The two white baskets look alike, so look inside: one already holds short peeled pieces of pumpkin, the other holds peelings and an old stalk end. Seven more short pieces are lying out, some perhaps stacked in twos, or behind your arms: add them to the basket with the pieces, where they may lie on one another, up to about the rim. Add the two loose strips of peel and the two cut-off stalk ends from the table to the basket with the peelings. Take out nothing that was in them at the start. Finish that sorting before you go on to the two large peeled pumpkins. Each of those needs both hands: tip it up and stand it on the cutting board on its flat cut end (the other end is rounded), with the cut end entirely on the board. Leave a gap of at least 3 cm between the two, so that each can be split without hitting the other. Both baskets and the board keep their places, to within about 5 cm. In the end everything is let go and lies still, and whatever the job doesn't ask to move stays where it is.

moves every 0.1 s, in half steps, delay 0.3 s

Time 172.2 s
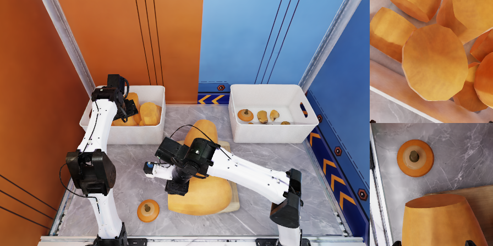C549 R488674325466594506513498599056 L430664402480586547590497544093

R465542497503494491500 L490472444506522505500
R466548493500494492500 L492478438506524505500
R453558492500492492500 L492484421503528506500
R459566489498492490500 L490476417506528505500
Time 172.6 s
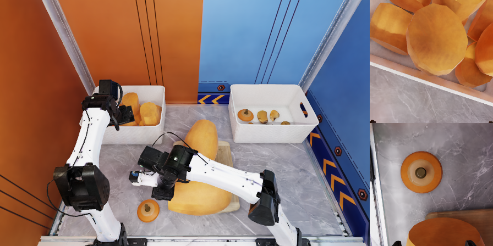C549 R479682322470595504506498600056 L431661393485585550595498532093

R470564488497494489500 L489474424509526505500
R481548491497496492500 L492482432506524505500
R484532493 L493488444504520504500
R491518497 L492490462503514503500
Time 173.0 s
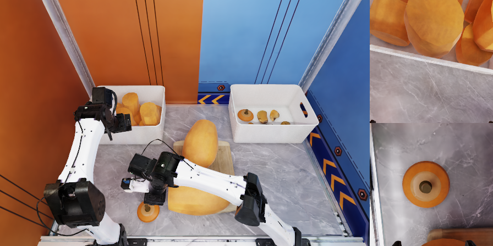C549 R471690320473596502502499600056 L431660382490585552598500519093

R494512500 L492492465503510503500
R496510502 L492492468503508503500
R496510502 L492492465504508501500
R496510502 L492490465504506501500
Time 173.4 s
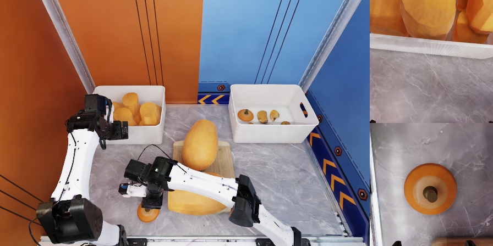C549 R470695319476597501501499600056 L431659375494584555600501510093

R496510502 L490490466504506501500
R496510502 L492490468504506501500
R497506500 L491492469504506501500
L492492473504504501500
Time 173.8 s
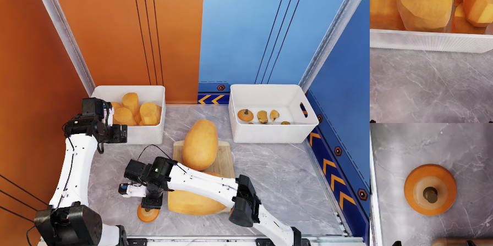C549 R469695319475597501501499600056 L431659372496583555600501506093

R499496501 L492492479
R499496501 L492490485
R500496500 L493492488
R500496500 L490492488
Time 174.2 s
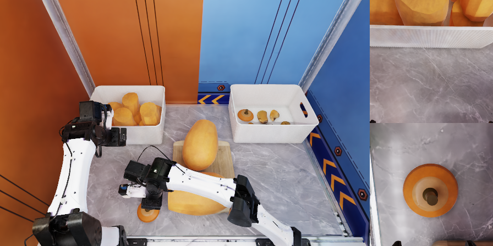C549 R469696319476597500501500600056 L431659369497583556600502502093

L490492488
L491492489
L497496492
L500500494
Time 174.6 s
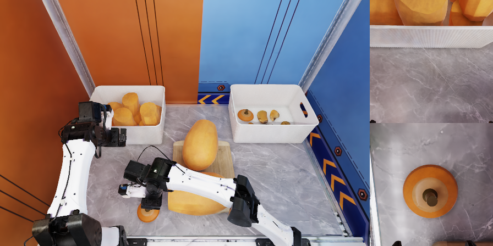C549 R469696319476597500500500600056 L431659369497582557600502502093

L500504497
L500504497
L500504497
L500504497
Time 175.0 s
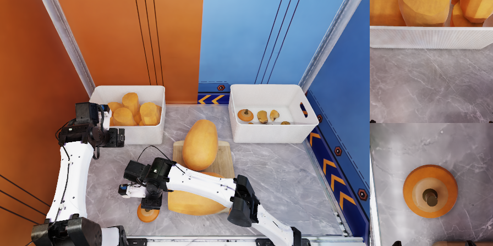C549 R469696319476597500500500600056 L430658368497582558600502502093

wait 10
R494508497500498503500
R486520495
R483546495
R484562493
R490560496
R489552500
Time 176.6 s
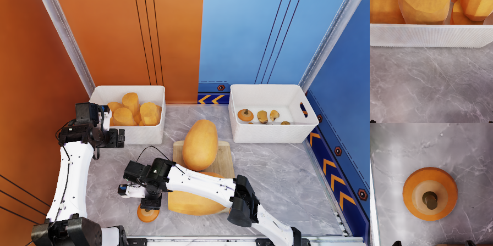C549 R468697319474597501500499600056 L430658367497582557600502502093

R486546500
R489552500500500497500
R496548499
R496546499
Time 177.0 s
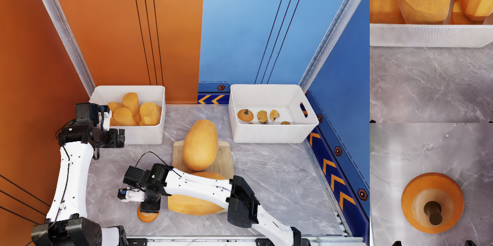C549 R466704318474597500499499600056 L430658367497582557600502502093

R497550500497502494500
R500556500498502493500
R503560500497502492500
R504560498498502490500
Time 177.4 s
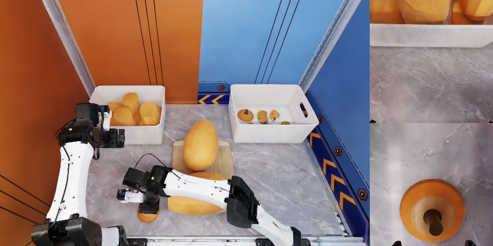C549 R465705318472596501499499600056 L430658367497582557600502502093

R504556498497502492500
R506552497497502492460
R507548498497502492460
R507544498497502492464
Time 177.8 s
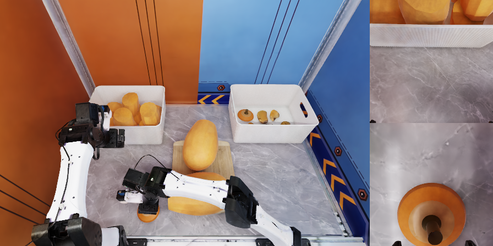C549 R464707319472596501499499600056 L430658367497582557600502502093

R507544498497502492484
R508544497498502490500
R508544497498502490500
R508542497498502490500
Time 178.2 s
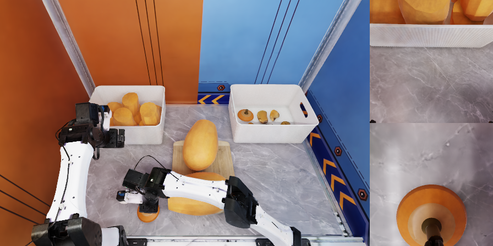C549 R464708319472596501499499600005 L430658367497582557600502502093

R508542497498502490500
R510538498498500490500
R508534497498500490500
R508534497498500490500
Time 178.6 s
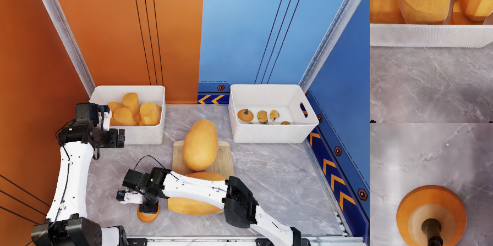C549 R464708319472596501499499600000 L430658367497582557600502502093

R508534497498500490500
R508534497498500490500
R508534497498500490500
R510534498498500490500
R508534497498500490500
R508534497498500490500
R508534497498500490500
R510518498498500490500
R510500498497500492500
R513494498497500492522
R513490498498500493522
R513490498500500494537
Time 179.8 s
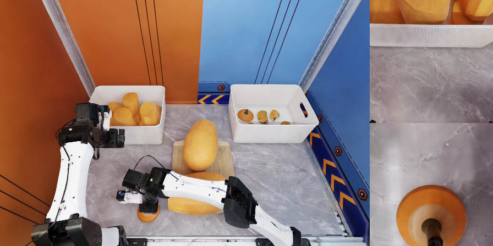C549 R464708319472596501499499600000 L430658367497582557600502502093

R507486501500500497523
R501490501501500501514
R500498503
R500504503
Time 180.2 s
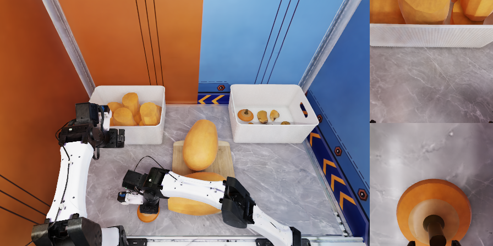C549 R465710318477597499500500600038 L430658367497582557600502502093

R500506503
R494500503
R493498504
R493494504
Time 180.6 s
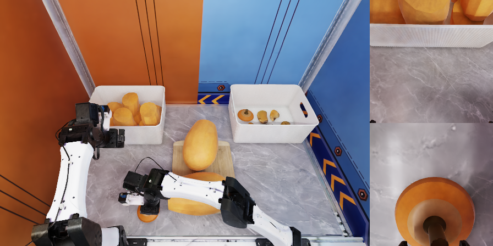C549 R466712318478598499500501600046 L430658367497582557600502502093

R496498502
R497498503
R497496503
R497490503
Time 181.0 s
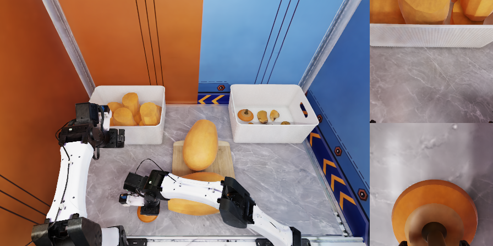C549 R466714318477597499500501600046 L430658367497582557600502502093

R497486503
R499486501
R499486501
R499488501
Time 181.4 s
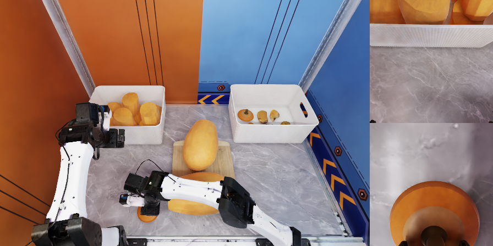C549 R466716318477597499499500600046 L430658367497582557600502502093

R499488501
R499488501
R499488501
R499488501
R499488501
R499488501
R499488501
R499490501
R499490501
R499490501
R499490501
R500490500
R500490500
R500492500
R500496500
hold
R500504500
R501504499
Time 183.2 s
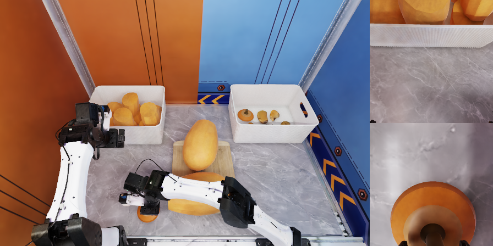C549 R465714318476597500500500600046 L430658367497582557600502502093

R501504499
R500504497499500499460
R500504497499500499460
R505466494499500499475
R511436497500500497488
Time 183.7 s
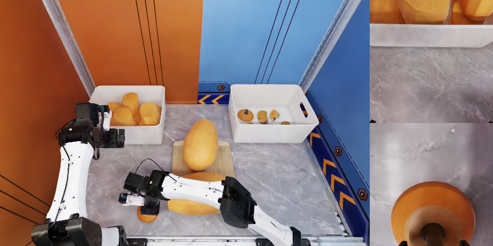C549 R465714318476597500500500600046 L430658367497582557600502502093

R508396500502502504488
R504370501502504510488
R513358509505508515490
R520344516505514521490
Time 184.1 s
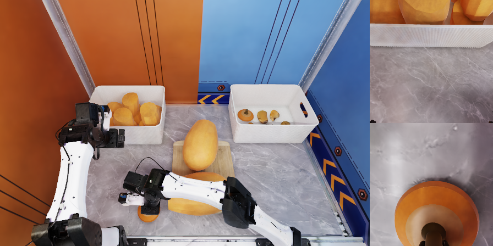C549 R466709317477597500499500600014 L430658367497582557600502502093

R532338519506516525490
R535334519507518528490
R545340534507522528490
R554350545508526527490
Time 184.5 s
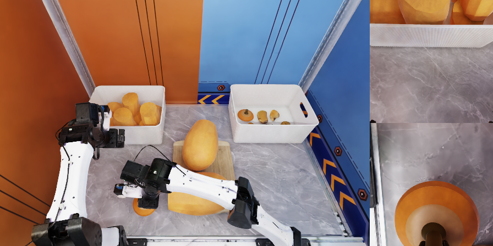C549 R466689318469595503502498600014 L430658367497582557600502502093

R571374561505532521490
R583390575503534517490
R579416577503534514490
R572436573502530510490
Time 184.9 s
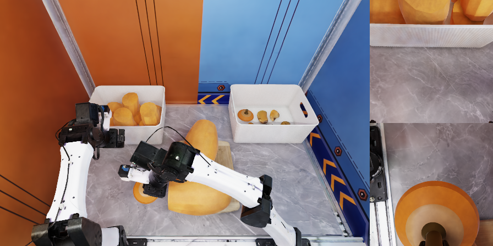C549 R473665321458590509512496599014 L430658367497582557600502502093

R564452566502528507490
R541472544502518504490
R541476547502518504490
R547472552502520507490
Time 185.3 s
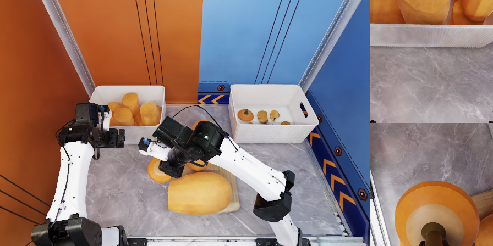C549 R485653333455588518529495596014 L430658367497582557600502502093

R559466563503524508490
R548470554503520508490
R546476551503520506490
R547484552502520504490
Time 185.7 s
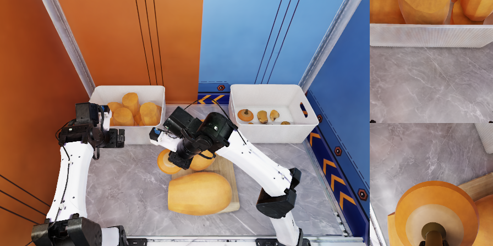C549 R493651340458588522538495592014 L430658367497582557600502502093

R556488563500522503490
R546488554502518504490
R548486554503520506490
R550484552504520504490
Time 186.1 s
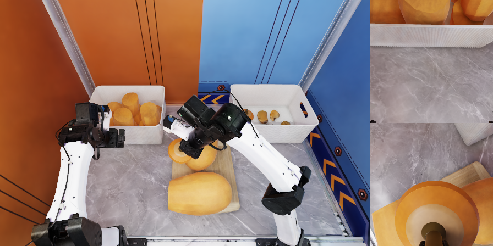C549 R501648348460588527548495588014 L430658367497582557600502502093

R556484560506522505490
R543484554506518505490
R547486555504518507490
R547486558506518505490
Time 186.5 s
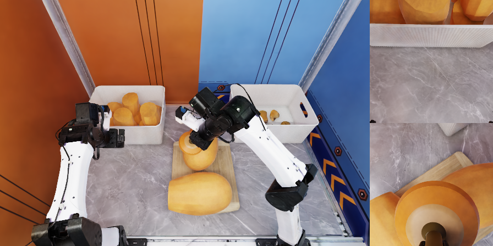C549 R510648356464589530557495582014 L430658367497582557600502502093

R556488566506522505490
R544488555506518505490
R544488555507518507490
R547490558507518507490
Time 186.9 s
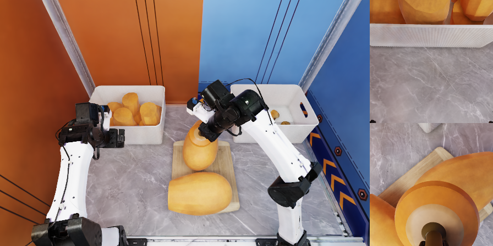C549 R519648364468589534565495575014 L430658367497582557600502502093

R555492568509522505490
R543490559509518505490
R543490562510518507490
R545494566510518507490
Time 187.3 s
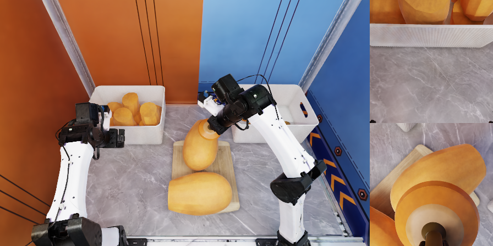C549 R528648372472589537573495568014 L430658367497582557600502502093

R552496576512520508490
R540498568510518507490
R541502571510518507490
R542508572510518504490
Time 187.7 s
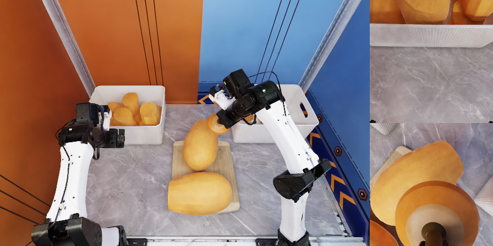C549 R537648379475588541580495560014 L430658367497582557600502502093

R549512582510520504490
R541514574509518505490
R542520578509518505490
R545520581509518505490
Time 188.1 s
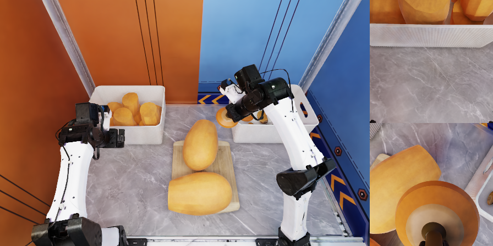C549 R546647385478586546585494552014 L430658367497582557600502502093

R554522589509522505490
R545522578507518504490
R545522578509518505490
R548516578511520505490
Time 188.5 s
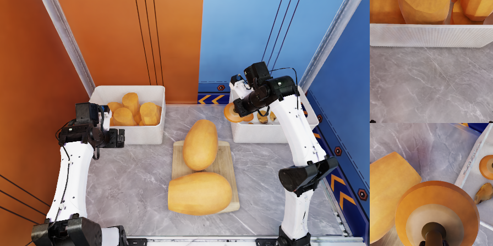C549 R554648393482585549590494543014 L430658367497582557600502502093

R557516586513522507490
R546518576511518505490
R551526578509520505490
R549530576509520505490
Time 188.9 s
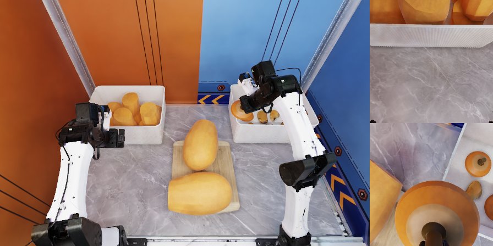C549 R563651400486585551594495534014 L430658367497582557600502502093

R559534583509522505490
R548530572510518504490
R548538569507520504490
R543546565504520504490
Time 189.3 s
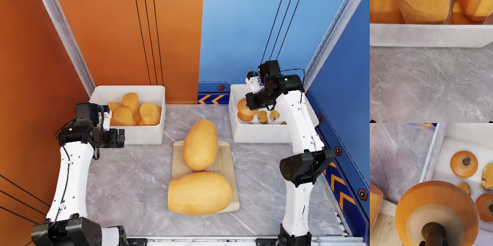C549 R571655408490585552597496525014 L430658367497582557600502502093

R550564569499522504490
R540562562500518503490
R539568555497516503490
R530570547496516502490
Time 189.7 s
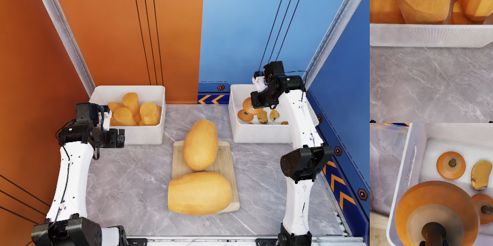C549 R578660414494585552599497516014 L430658367497582557600502502093

R527584550492516503490
R523578546493514502490
R521584545493512502490
R520582538493512502490
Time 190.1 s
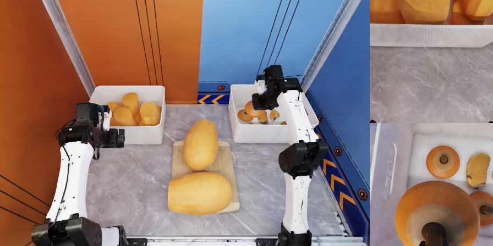C549 R583669418497587548600499508014 L430658367497582557600502502093

R518590542493512502490
R515582539493510502490
R514590532493508502490
R512578525497506500490
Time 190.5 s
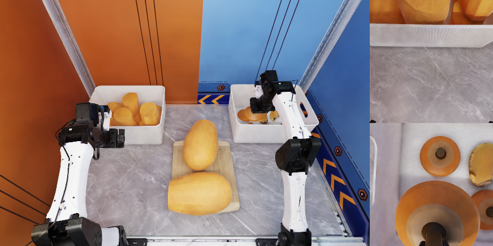C549 R584680421499590543600500504014 L430658367497582557600502502093

R512568519499504499490
R511554521501502499490
R511524527508502500490
R511524524506502500490
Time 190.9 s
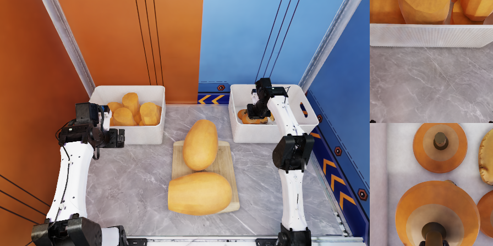C549 R585695422499594534600500501014 L430658367497582557600502502093

R510528518
R512532514503502500490
R512536511500502500490
R512532511
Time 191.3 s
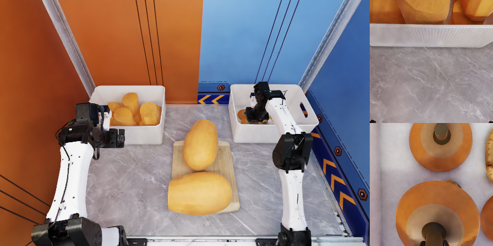C549 R585699423500594534600500501014 L430658367497582557600502502093

R510522515503502500490
R510528512
R512530511500502500490
R512526511500502500540
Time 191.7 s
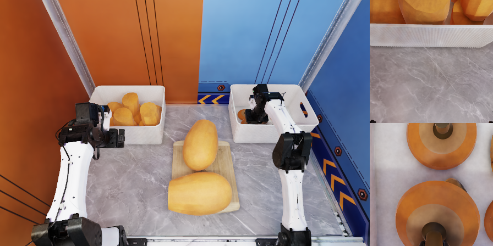C549 R585703423500595532600500501014 L430658367497582557600502502093

R510516512503502500540
R510516512503502500535
R510518512500502500508
R512518508
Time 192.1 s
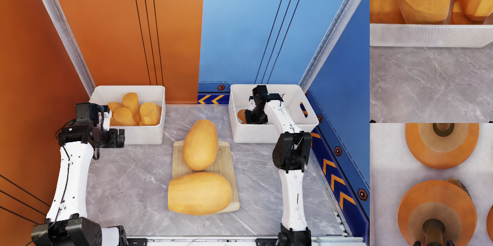C549 R585704422500595532600500501037 L430658367497582557600502502093

R510518507
R507520504
R502518504
R497510503
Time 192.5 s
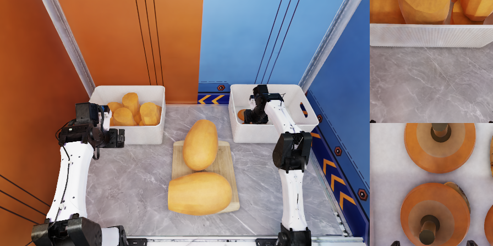C549 R586704424500594533600500501059 L430658367497582557600502502093

hold
R499494501
R499494501
R497496500
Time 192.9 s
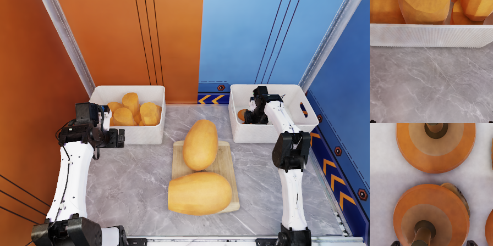C549 R587707424500595531600500500059 L430658367497582557600502502093

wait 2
R500468494503500500500 L530504500497502500500
R498440490504500501500 L558510500496504499500
R498434490 L561512499496504499500
R497416489510496504500 L569516496494506497500
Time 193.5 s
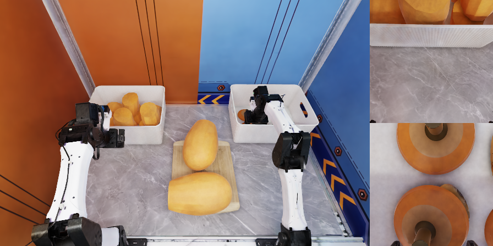C549 R587706424500595532600500500059 L430658367497582557600502502093

R494408486513494504500 L569516496494504497500
R491398483516492507500 L581516496496506499500
R491408486514492505500 L564514497496504499500
R490412482517488508500 L559516498496504499500
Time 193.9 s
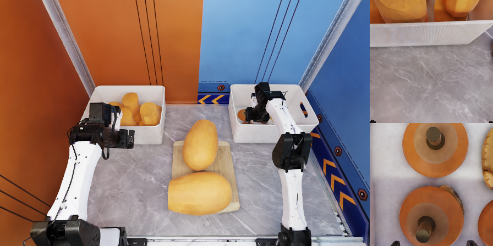C549 R587700425500594535600500500059 L441660368500583556600502497093

R489420476519484509500 L564518499496504499500
R488418472522480512500 L579522500496508499500
R491424483523484511500 L568518501497506497500
R488422483526482510460 L564518502499504499500
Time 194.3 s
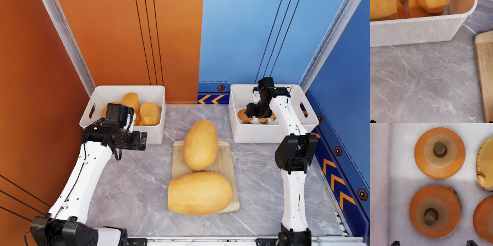C549 R585691423496592540600502504059 L452661367504584554600501492093

R484428476526478510460 L567516502499504499500
R480430465524474512474 L582520500500506500500
R485432475523478511495 L567518502499506499500
R484430476524478512500 L565516504501504499500
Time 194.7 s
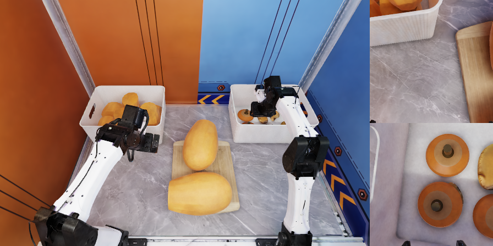C549 R584683419489588546599506511030 L464663366508585553599500485093

R482438469524476512500 L568514503501504499500
R479446458524474512500 L584516502503506500500
R480448465523478511500 L569512502
R481442468526476510500 L568510506504504498500
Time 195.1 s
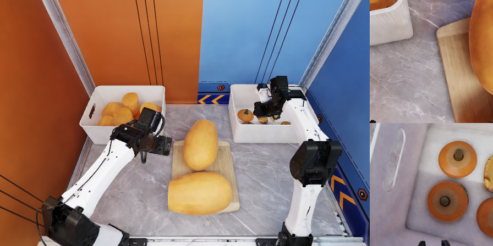C549 R583677415481584551597509521015 L475666365511585551598500480093

R479444467527474512500 L572504508506504497500
R477452454526472513500 L585506509507506498500
R480456462523476511500 L575502507506506497500
R478456463526474510500 L572506508507504498500
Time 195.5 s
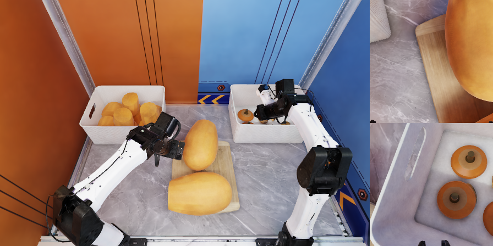C549 R581673409472579554594512531015 L487671364513586549597500475093

R473458461529472513500 L574508506507504498500
R473464450527468515500 L584514507507506501500
R470464442533462517500 L588520506507508501500
R465464437537456519500 L581524510507506501500
